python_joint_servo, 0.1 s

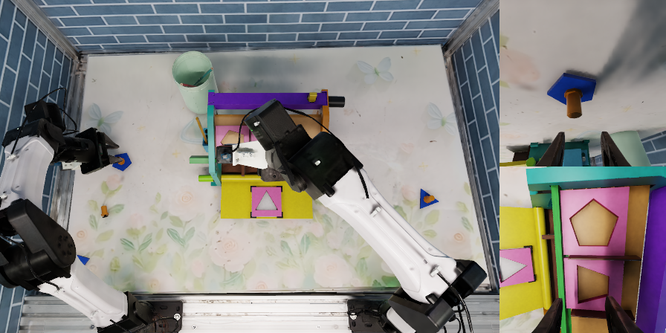R joints 42 112 115 -66 5 -53, 362 -5 227, 39 24 -89, 92 -1 39, 40. L joints 23 122 93 -58 25 -82, 411 396 60, 20 -37 -91, 96 25 10, 35. Camera 154 18 868, 26 2 -97, -1 -100 -2
right.servo_j([0.733, 1.954, 2.001, -1.154, 0.079, -0.918])
right.gripper.move(0.040)
left.servo_j([0.393, 2.135, 1.625, -1.010, 0.430, -1.438])
left.gripper.move(0.035)

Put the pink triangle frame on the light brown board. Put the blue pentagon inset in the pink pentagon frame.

right.servo_j([0.816, 1.991, 1.927, -1.324, 0.030, -0.775])
right.gripper.move(0.042)
left.servo_j([0.322, 2.132, 1.719, -1.140, 0.180, -1.223])
left.gripper.move(0.036)
